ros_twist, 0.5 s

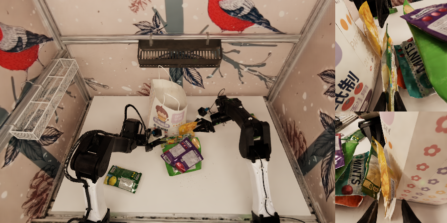R 456 -86 90, -15 89 -42, 99 16 0, 34. L 394 74 62, 24 -88 -41, -96 -15 -23, 12. Camera -120 22 909, 64 3 -77, 2 -100 -2

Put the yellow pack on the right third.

right_twist: {linear: {x: 0.000, y: 0.000, z: 0.000}, angular: {x: 0.00, y: 0.00, z: 0.00}}
right_gripper: {position: 0.035}
left_twist: {linear: {x: 0.000, y: 0.001, z: 0.000}, angular: {x: 0.00, y: -0.01, z: 0.00}}
left_gripper: {position: 0.010}
